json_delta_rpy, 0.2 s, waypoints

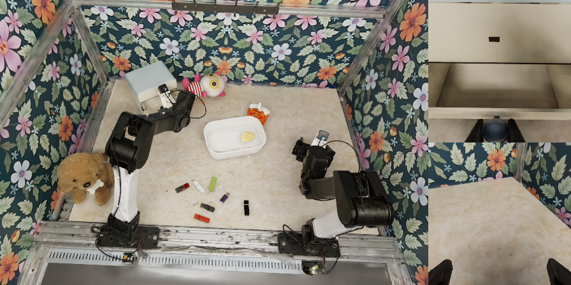R 354 -353 98, 90 -32 -31, -34 -94 1, 92. L 509 239 87, 70 48 -53, 56 -83 -1, 24. Camera -197 30 944, 54 0 -84, 4 -100 2

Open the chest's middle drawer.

{"right": {"position": {"x": 0.1, "y": 0.0, "z": 0.2}}, "left": {"position": {"x": -24.5, "y": -9.7, "z": 1.2}, "rotation": {"roll": -0.2, "pitch": 0.9, "yaw": 0.1}, "grip": 0.13}}
